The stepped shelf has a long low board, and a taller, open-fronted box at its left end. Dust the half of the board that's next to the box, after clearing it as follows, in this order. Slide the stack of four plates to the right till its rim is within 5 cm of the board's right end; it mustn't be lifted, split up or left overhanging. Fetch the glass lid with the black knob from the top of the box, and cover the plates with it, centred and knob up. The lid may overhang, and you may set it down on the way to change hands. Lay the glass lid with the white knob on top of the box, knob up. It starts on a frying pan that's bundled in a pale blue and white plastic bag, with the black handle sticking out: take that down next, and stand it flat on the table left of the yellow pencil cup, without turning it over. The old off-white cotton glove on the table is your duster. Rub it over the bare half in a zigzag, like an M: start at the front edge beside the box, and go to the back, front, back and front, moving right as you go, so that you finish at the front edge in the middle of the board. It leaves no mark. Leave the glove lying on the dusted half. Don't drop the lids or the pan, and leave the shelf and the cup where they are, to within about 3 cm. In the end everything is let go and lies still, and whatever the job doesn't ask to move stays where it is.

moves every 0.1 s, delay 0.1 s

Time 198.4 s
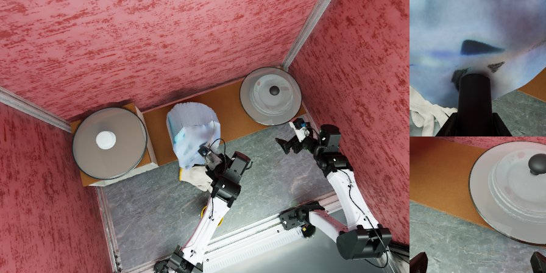C575 R585719313449561560577500564097 L506710284475577558573476563033

L489487509508495506490
L491495507504496505490
L494499504502497504490
L496501503501498503490
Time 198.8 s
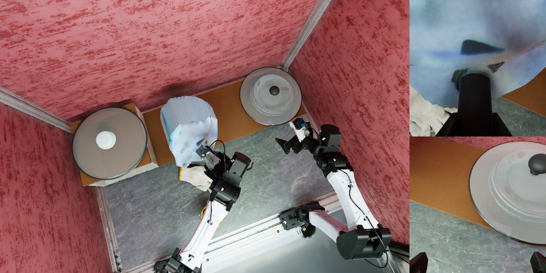C575 R585719313449561560577500564097 L503706286471572563572474564033

L498503502
L499504501
L500505501
L500505501
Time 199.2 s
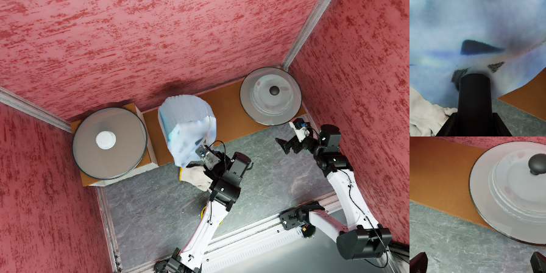C575 R585719313449561560577500564097 L503705286469571563572474565033

L501505501
L501505501
L501505501
L500505501
L501505501
L501504500
L501502500
hold
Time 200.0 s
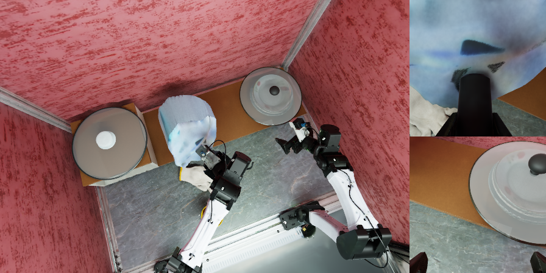C575 R585719313449561560577500564097 L503707286469571563572475565033

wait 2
L496499493
L493497487
L487495475500499500490
L482490463500498500490
L477480455501497499490
